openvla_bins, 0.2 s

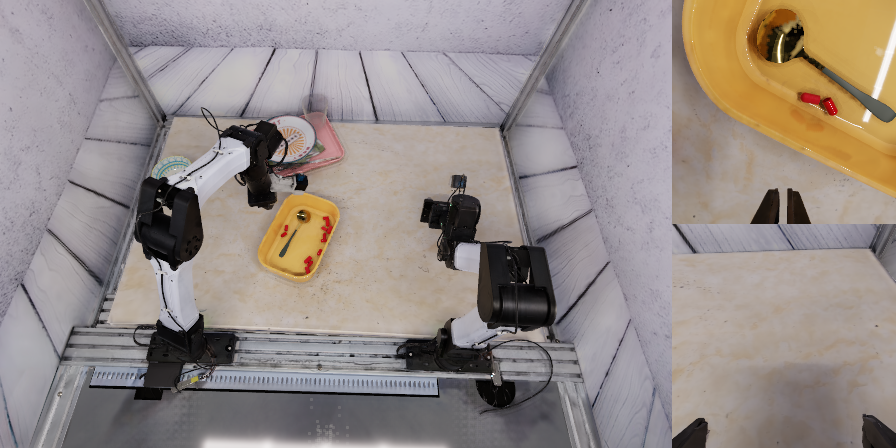R 300 -57 1022, 11 -51 85, 99 10 -7, 86. L -178 -51 997, 6 49 87, 14 86 -49, 3. Camera 951, 1 -48 -87

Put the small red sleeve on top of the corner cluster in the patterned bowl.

128 128 128 128 128 128 255 128 128 128 128 128 128 7
